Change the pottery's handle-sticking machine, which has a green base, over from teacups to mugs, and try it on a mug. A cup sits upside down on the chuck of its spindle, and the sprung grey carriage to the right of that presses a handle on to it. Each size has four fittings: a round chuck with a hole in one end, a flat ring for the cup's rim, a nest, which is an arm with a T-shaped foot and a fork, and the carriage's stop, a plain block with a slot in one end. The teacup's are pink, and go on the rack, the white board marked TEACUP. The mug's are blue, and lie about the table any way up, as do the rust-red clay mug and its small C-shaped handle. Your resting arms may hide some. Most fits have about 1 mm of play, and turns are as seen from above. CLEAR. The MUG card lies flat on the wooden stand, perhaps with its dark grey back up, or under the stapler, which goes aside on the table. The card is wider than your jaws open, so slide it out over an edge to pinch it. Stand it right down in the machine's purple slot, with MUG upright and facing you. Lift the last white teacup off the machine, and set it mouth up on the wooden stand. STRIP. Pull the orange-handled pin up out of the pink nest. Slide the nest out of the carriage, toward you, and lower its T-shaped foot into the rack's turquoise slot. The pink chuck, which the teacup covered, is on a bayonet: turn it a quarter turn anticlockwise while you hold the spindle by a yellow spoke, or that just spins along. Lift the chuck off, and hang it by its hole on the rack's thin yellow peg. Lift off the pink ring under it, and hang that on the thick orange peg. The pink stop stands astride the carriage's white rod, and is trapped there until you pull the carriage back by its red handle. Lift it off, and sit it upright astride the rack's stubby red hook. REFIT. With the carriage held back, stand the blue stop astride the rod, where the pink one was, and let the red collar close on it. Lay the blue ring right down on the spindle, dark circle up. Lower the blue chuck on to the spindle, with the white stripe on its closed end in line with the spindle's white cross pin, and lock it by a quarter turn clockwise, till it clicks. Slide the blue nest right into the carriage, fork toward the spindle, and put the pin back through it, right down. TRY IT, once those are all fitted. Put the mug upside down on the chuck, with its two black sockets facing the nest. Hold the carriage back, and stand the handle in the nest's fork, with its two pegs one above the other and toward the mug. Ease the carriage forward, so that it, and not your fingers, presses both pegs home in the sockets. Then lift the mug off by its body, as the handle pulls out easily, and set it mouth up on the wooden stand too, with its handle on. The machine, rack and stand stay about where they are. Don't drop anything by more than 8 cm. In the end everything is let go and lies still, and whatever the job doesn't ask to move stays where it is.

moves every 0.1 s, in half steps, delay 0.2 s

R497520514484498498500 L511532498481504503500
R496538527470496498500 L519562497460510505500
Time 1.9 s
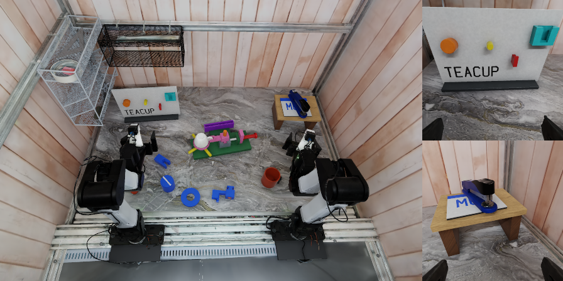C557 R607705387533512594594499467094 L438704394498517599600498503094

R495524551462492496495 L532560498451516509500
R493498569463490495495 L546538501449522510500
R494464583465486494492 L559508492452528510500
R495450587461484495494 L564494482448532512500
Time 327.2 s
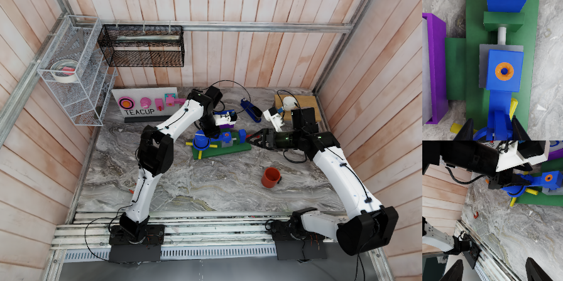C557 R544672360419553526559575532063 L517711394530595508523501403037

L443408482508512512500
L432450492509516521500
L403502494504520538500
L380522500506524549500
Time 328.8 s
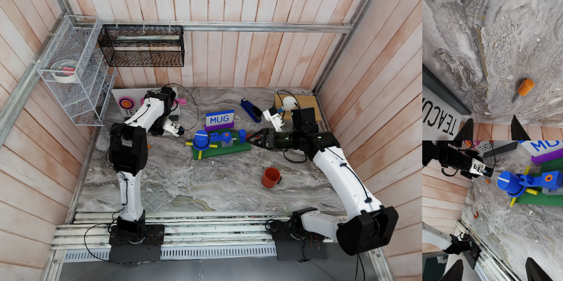C557 R544672360419553526559575532063 L445721398465593514481508402037

L486506461490508507500
L494488473493506504500
L498478479494504502500
L499476477494502502500
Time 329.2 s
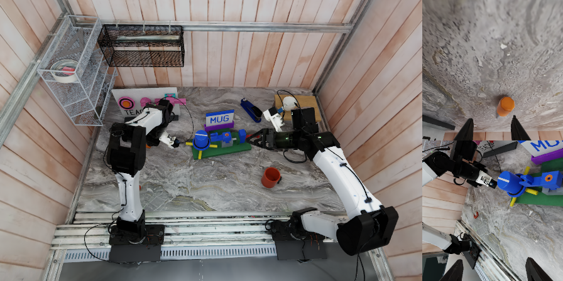C557 R544672360419553526559575532063 L440730392460591511477502403037

L499480472491502501500
L499480469489502502500
L499484469489502502500
L499492472489502502500
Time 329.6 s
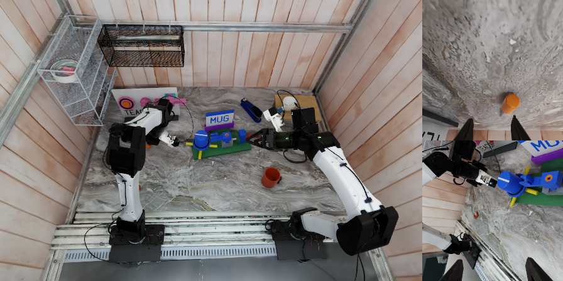C557 R544672360419553526559575532063 L440729393460591513477504403037

L499500477489502502500
L499504484491502501500
L501502490
L501502497
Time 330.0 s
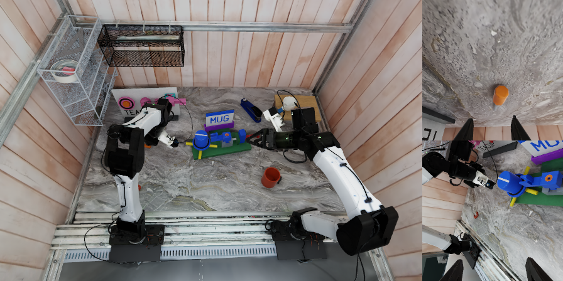C557 R544672360419553526559575532063 L439727390459591511476501403037

hold
hold
hold
hold
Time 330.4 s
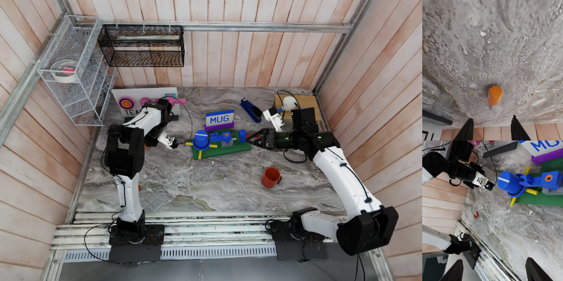C557 R544672360419553526559575532063 L439727389459591509476499403037

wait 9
L496514501500506500500
L491524497500510500500
L491524494500510500500
L489522498500508500500
L488512508
L488512508
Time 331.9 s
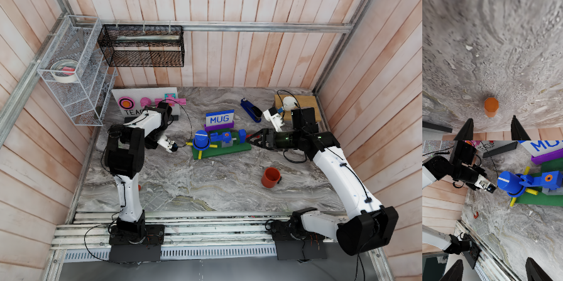C557 R544672360419553526559575532063 L439731388459591509472497404037

L489514502
L491518501
L490518499
L490518499
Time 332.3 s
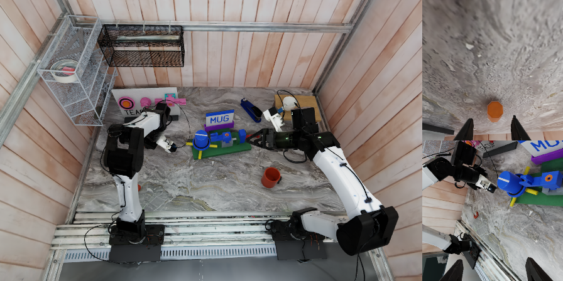C557 R544672360419553526559575532063 L437733389460591512470499405037

L491520497
L492518496
L496518493
L496516493
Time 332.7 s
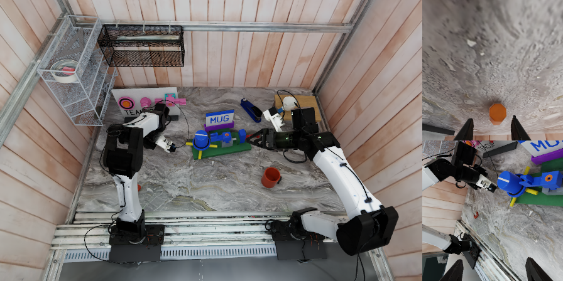C557 R544672360419553526559575532063 L436733390460591513470500405037

L496516493
L496516491
L496516491
L496516491
L498512494
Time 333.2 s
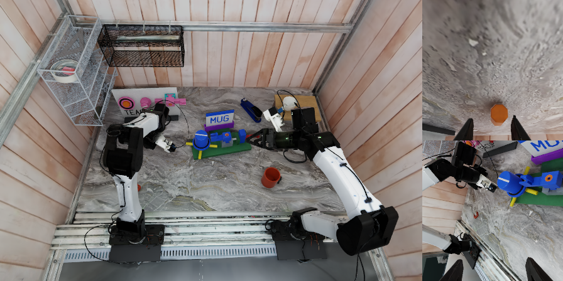C557 R544672360419553526559575532063 L436734390460591513470501405037

L499506498
hold
hold
hold
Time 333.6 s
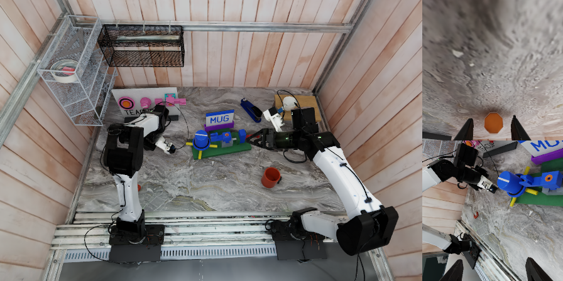C557 R544672360419553526559575532063 L436736389460591511470499404037

L500498500500500500464
L500500500500500500464
L500498500500500500485
L500500500500500500488
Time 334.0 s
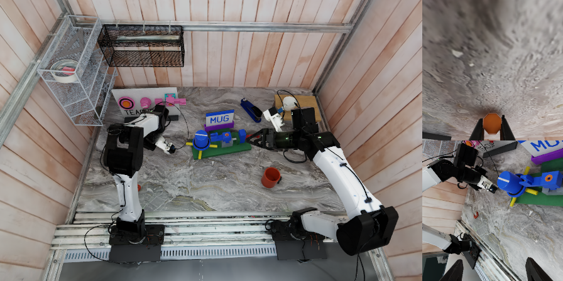C557 R544672360419553526559575532063 L436736389460591511470499404015

L500498500500500500488
L500498500500500500488
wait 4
R527522504510506479500 L500478488496500501490
R553540508517512457500 L496458476489500502490
R586552503526516435500 L497430481493496500490
R608552493530518423500 L499404496502490499490
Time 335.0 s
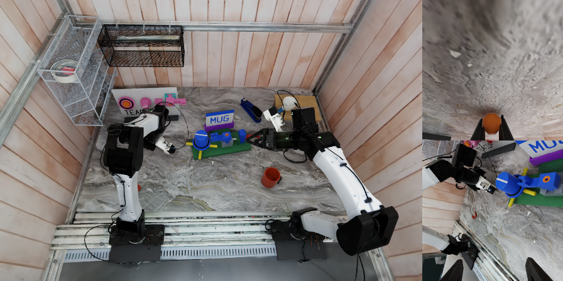C557 R545673361421555528562572533063 L436735388460591510470497405014

R625542480532516414500 L516382521526478495490
R636538470530516411500 L530370538542466491490
R627534464523512418500 L566370553560454482490
R616534462515510425500 L596374566573448476490
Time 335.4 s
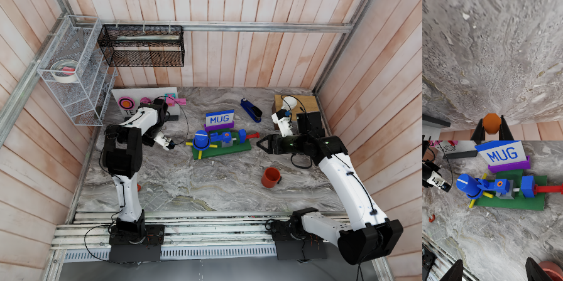C557 R559678361446571545584541536063 L436725390460591509475498403014

R590532465505508442500 L627380565580444464490
R568530469499506455500 L640382564585438454490
R545526478496504472500 L647380559586434441490
R530524483495502482500 L651376559588434430490
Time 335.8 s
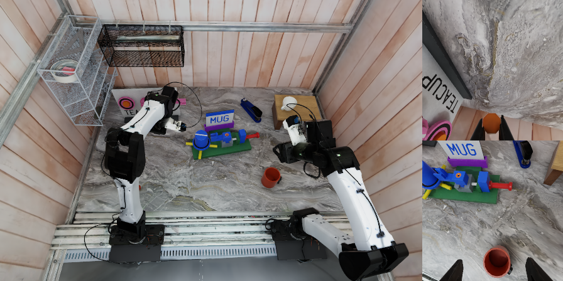C557 R573679357472578557594508534063 L452711400465589528496529404014

R517520486495502489500 L657374550586434417490
R510520486495500492500 L663372544584436409490
R508518487494500494500 L669368535579438395490
R506518487494500494500 L675364529576440386490
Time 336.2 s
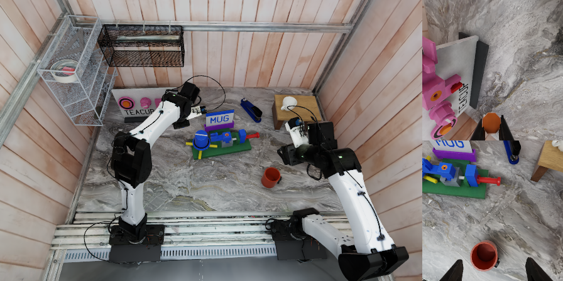C557 R577679356479579557594501533063 L477700406478584550531554422014

R504514488 L677364515568444374490
R503510493 L679368502562448366490
R502504496 L666398479550458369490
L655428463538468377490
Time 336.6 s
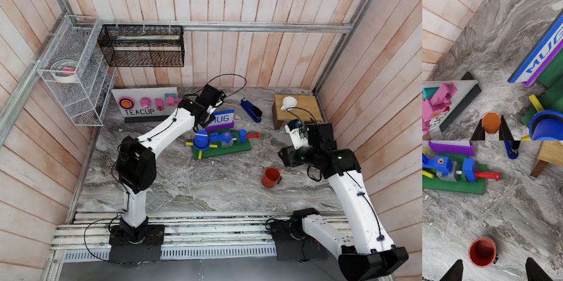C557 R578681355481581556594500533063 L505689408500572570571549450014

L611472458527476403490
L575496461520482425490
L535500480516484449490
L515490497515486464490
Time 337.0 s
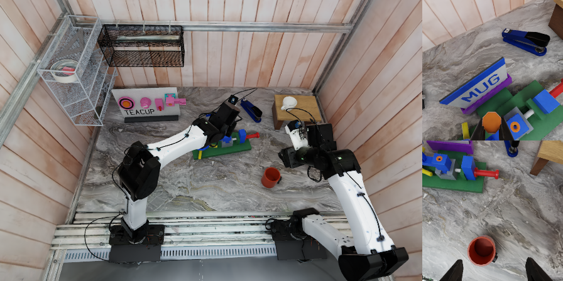C557 R578682354481581555594499533063 L527691399521561577591517462014

L514470507516490470490
L515460509514494474490
L518452510515496476490
L520454508513498477490
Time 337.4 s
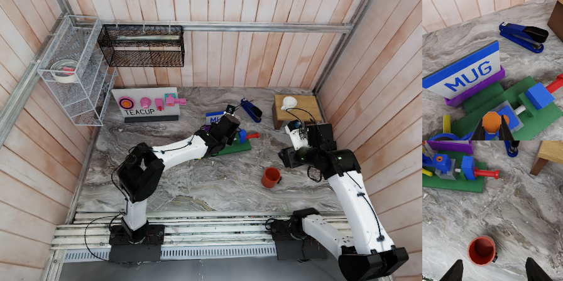C557 R578682354481581555594499533063 L527697397521558579594510468014

L520454508513498477490
L520454508513498477490
L520454506512500478490
L520454506511500481490
